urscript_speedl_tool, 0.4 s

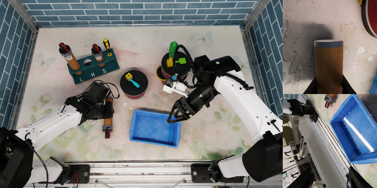R 107 649 171, -63 66 -41, 49 75 44, 63. L -155 821 245, 22 95 23, 97 -24 3, 37. Camera 845, -1 93 37, 100 1 0

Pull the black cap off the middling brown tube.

speedl(in_tool([0.077, -0.012, 0.008, -0.16, 0.52, -0.18]), a=5) # right
rq_move(118) # right
speedl(in_tool([0.039, 0.047, -0.098, -0.05, 0.05, -0.51]), a=5) # left
rq_move(184) # left
